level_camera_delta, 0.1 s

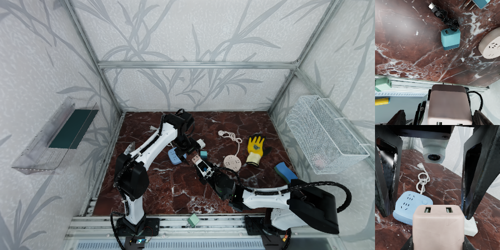R 63 706 329, -53 17 83, 77 -31 56, 40. L 32 678 341, 44 87 -24, 78 -23 58, 64. Camera 864, 1 78 63, 100 -1 0

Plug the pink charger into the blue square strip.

R500500500500500500487 L508493501507499495500
